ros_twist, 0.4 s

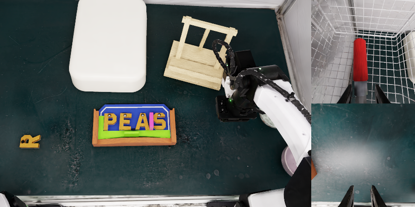R 264 -263 106, 0 0 -100, 1 -100 0, 26. L 388 507 347, 72 7 -69, 8 -100 -1, 35. Camera -5 5 860, 38 -7 -92, -3 -100 7

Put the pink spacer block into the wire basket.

right_twist: {linear: {x: 0.000, y: 0.000, z: 0.000}, angular: {x: 0.00, y: 0.00, z: 0.00}}
right_gripper: {position: 0.026}
left_twist: {linear: {x: -0.005, y: 0.002, z: 0.081}, angular: {x: 0.01, y: -0.24, z: 0.02}}
left_gripper: {position: 0.036}
